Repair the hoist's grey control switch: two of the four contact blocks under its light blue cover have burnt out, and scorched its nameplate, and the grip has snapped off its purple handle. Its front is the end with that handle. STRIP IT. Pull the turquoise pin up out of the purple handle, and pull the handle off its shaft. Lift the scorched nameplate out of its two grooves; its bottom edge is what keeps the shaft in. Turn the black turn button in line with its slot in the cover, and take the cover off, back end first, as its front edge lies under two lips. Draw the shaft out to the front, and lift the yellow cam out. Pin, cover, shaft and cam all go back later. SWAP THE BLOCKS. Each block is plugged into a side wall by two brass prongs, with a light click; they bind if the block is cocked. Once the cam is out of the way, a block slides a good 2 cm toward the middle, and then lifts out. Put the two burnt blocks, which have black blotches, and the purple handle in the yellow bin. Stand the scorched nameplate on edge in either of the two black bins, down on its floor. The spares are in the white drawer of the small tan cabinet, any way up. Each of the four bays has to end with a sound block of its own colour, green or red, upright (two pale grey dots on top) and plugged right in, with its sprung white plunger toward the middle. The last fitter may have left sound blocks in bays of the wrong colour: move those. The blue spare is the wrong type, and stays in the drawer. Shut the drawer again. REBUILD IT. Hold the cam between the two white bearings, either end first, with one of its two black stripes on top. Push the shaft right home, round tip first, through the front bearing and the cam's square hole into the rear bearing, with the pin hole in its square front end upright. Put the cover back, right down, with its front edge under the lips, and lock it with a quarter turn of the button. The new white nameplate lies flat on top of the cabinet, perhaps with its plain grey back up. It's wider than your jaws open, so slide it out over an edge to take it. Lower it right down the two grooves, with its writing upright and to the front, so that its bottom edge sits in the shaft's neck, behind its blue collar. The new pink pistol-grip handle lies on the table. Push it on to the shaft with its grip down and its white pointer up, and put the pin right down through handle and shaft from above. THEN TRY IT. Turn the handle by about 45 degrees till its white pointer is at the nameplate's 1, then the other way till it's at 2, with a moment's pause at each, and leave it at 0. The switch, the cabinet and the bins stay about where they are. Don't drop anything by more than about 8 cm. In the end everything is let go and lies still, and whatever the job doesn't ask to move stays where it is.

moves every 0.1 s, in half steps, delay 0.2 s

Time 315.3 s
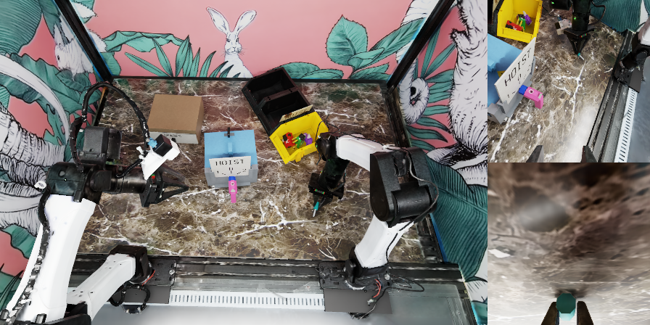C562 R558720325484592464594503465012 L465656316581557516540469414029

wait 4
R499464498
R499424498
R493402498512496499490
R487390506528494496490
R474402503540492495490
R469418500545492490490
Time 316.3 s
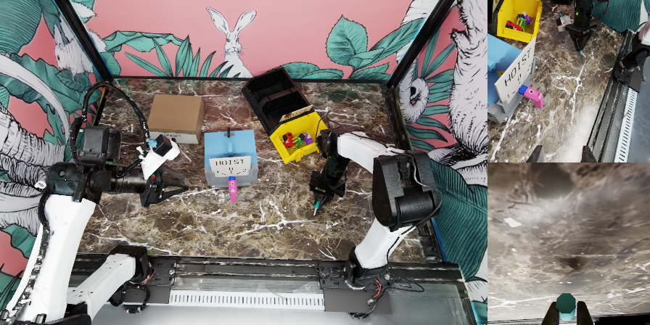C562 R556713325484592466594504466012 L465656316581557516540469414029

R466436503549494489490
R464448506550496486490
R464456512553498488490
R461458523557498489490
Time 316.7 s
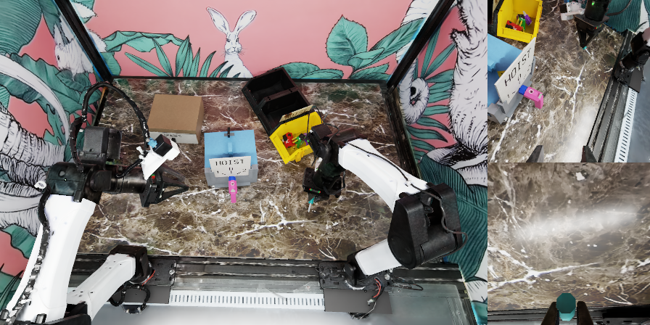C562 R549701323487598485597509475012 L465656316581557516540469414029

R458458528561500489490
R456454535564502491490
R452452538567502494490
R451450542569504496490
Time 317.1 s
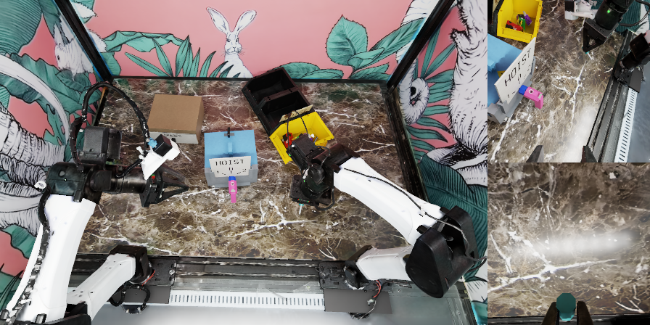C562 R540696320492600506599509485012 L465656316581557516540469414029

R452448544570504498490
R448444545572504499490
R447440548573504501490
R445436548573504503490
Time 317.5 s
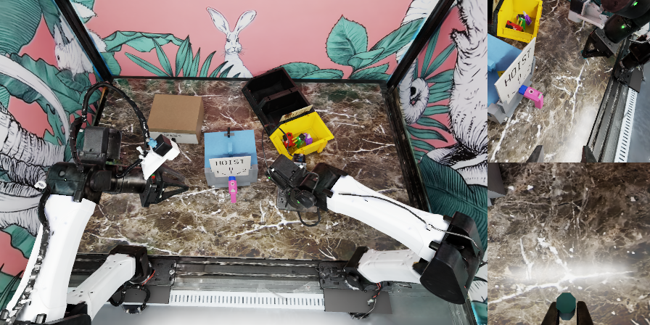C562 R531693320495595530600507494012 L465656316581557516540469414029

R443436549573504503490
R441438549573504503490
R437440548573504503490
R434438547574504507490
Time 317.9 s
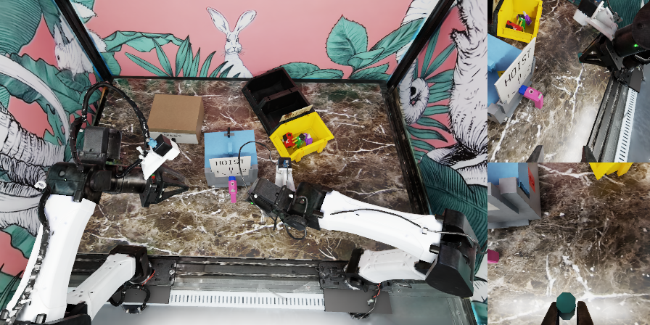C562 R522689321495584554600504503012 L465656316581557516540469414029

R434438547574502507490
R434440545575502509490
R453442542558504509490
R459452540553504511490
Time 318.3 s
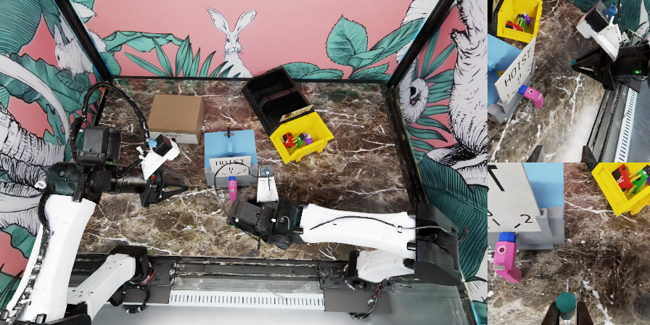C562 R512687323493567574600500509012 L465656316581557516540469414029

R465458539546506510490
R466468534544504509490
R472466528536504509490
R476462527528506511490
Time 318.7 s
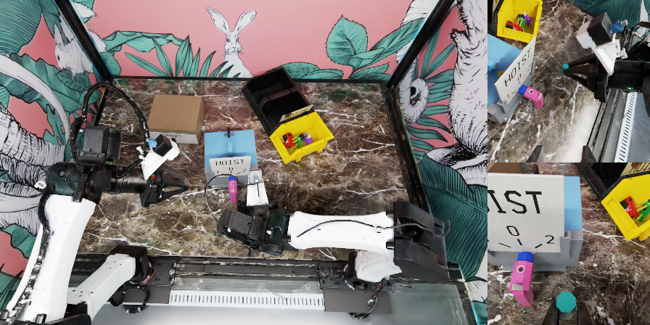C562 R505688326491552585599497512012 L465656316581557516540469414029

R478460527525508514490
R480466524520508513490
R482468524518508512490
R484468523518508512490
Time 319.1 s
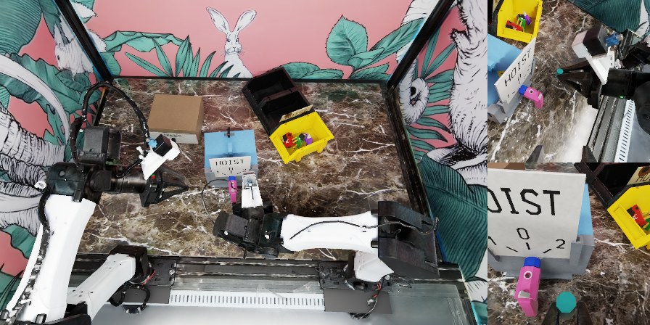C562 R503689327490548587599496513012 L465656316581557516540469414029

R484468525517508510490
R486466525517508510490
R490460524518510512490
R491456521518510512490
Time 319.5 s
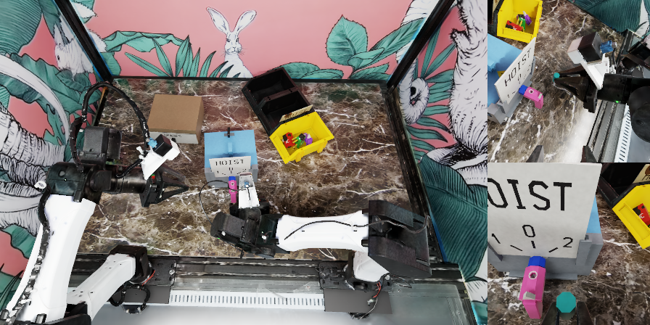C562 R501691327490548587599496514012 L465656316581557516540469414029

R493454521518510512490
R494454522516510512490
R494454522516510512490
R493456519515508510490
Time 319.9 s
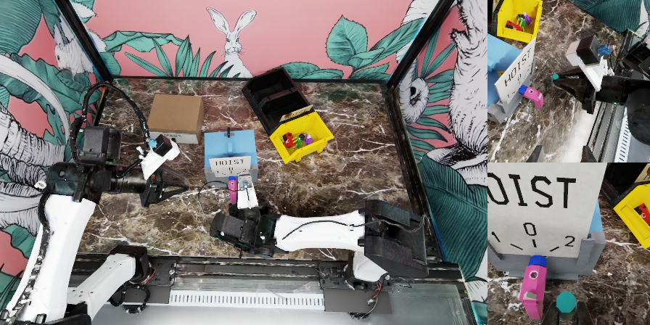C562 R501692328490547588599496514012 L465656316581557516540469414029

R494462514513506509490
R498474509508504506490
R502486506
R503494503
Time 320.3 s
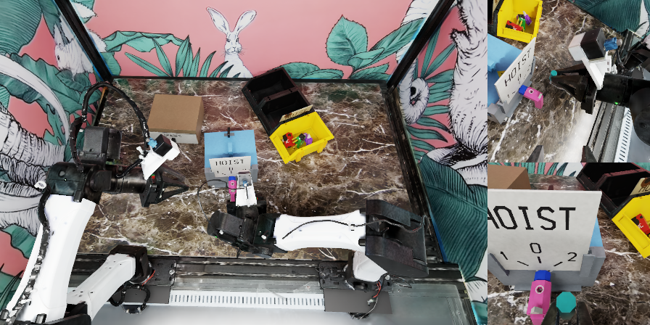C562 R499687329490542590599499511012 L465656316581557516540469414029

R501494502
R500496500
R499496498
hold
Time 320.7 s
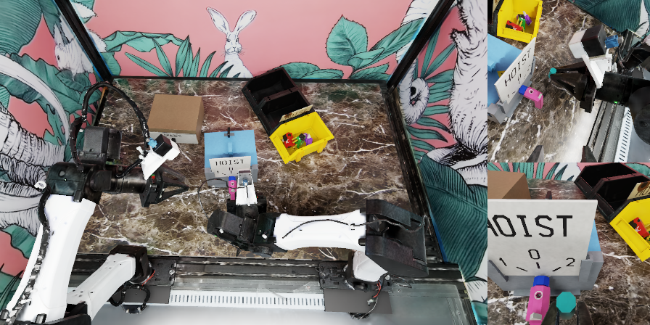C562 R500686330491540591599499510012 L465656316581557516540469414029

hold
hold
hold
hold
hold
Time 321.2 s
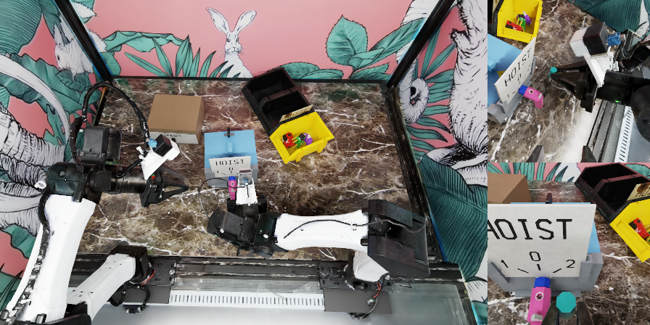C562 R500686330491540591599500510012 L465656316581557516540469414029

R494504502
R489504505
R487506506
R486510508
R484518509
R484522509
R482524509496498495490
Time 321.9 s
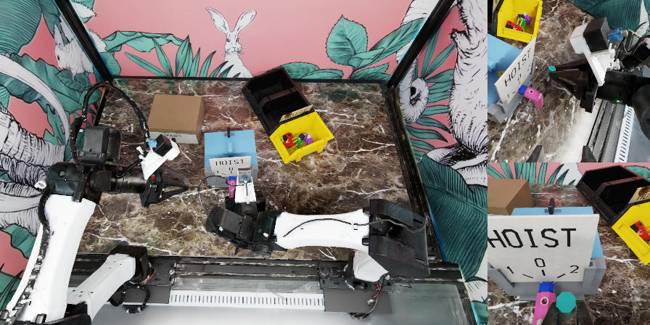C562 R498684331490539591600502510012 L465656316581557516540469414029

R482524509496498495490
R481524507
R479524508497496497490
R477526508495496497490
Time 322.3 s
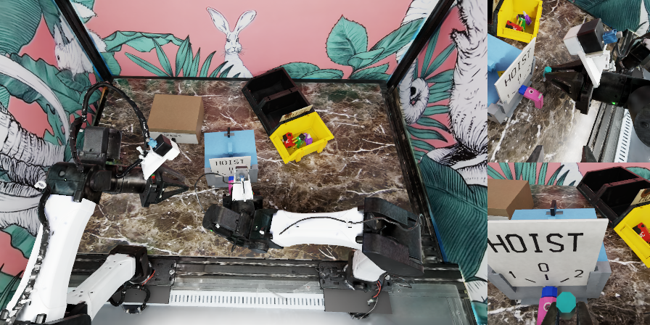C562 R497684332491539592600501509012 L465656316581557516540469414029

R479526508495496497490
R477526508495496497490
R477528508495496497490
R477528508495496497490
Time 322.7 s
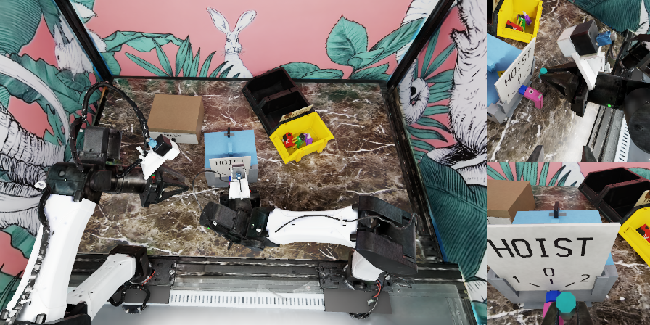C562 R495684334491539592600501509012 L465656316581557516540469414029

R477530508495496497490
R477530508495496497490
R479530506495496497490
R482528503495496497490
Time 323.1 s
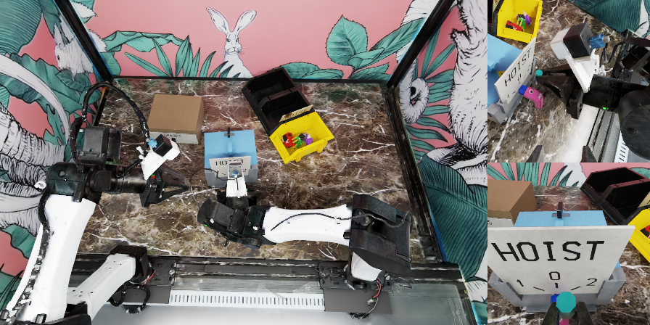C562 R493685335491539592600501509012 L465656316581557516540469414029

R486526502495496497490
R488524501495496497490
R489524499495496497490
R489524499495496497490
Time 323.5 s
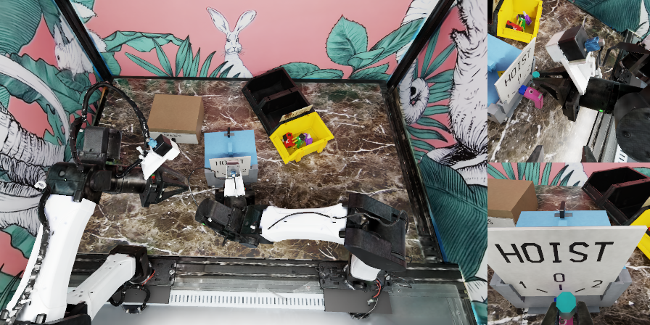C562 R492686336491539592600501509012 L465656316581557516540469414029

R489526499495496497490
R492526500
R494522500
R498518501
R500516500
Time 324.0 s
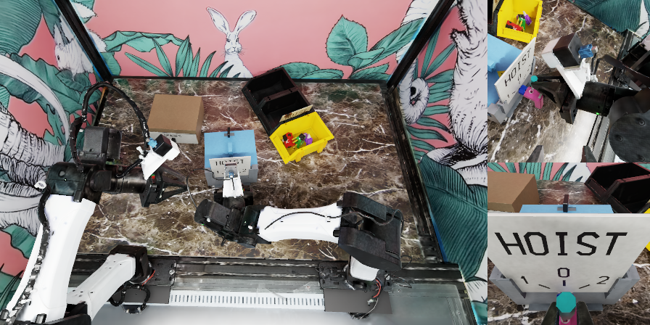C562 R491689336490540591599500511012 L465656316581557516540469414029

R502520499
R506524498
R508522498
R510520497
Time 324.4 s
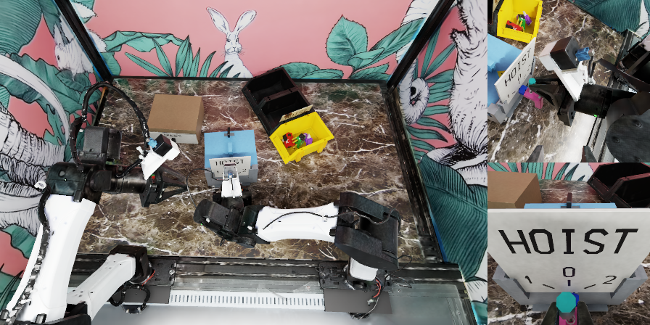C562 R489689336489540591599502511012 L465656316581557516540469414029

R512518497
R512520497
R512518497
R508512498
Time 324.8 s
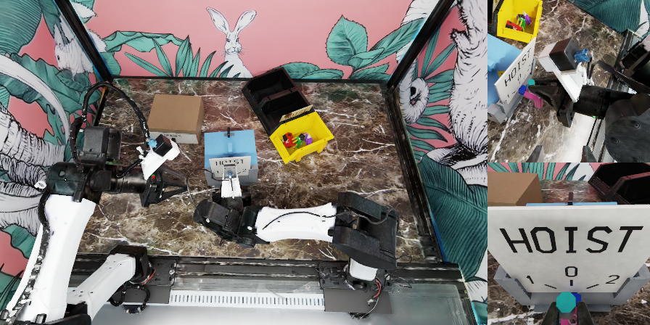C562 R489690336489540591599502511012 L465656316581557516540469414029

R504504499
hold
hold
R502512499
